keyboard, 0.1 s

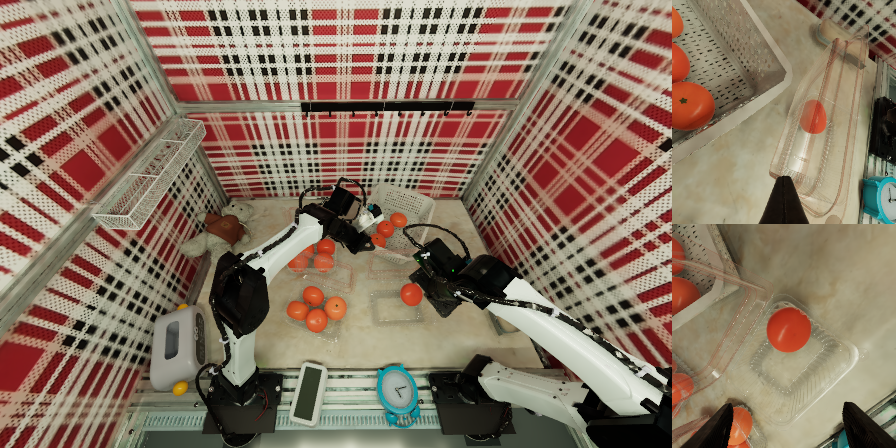R 249 606 261, 3 94 34, 60 26 -76, 78. L 106 597 397, 73 68 0, 36 -38 -85, 0. Camera 796, 0 77 64, 100 0 0

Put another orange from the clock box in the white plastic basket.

R> d1 f13 w1 i1 e1 l2 x1
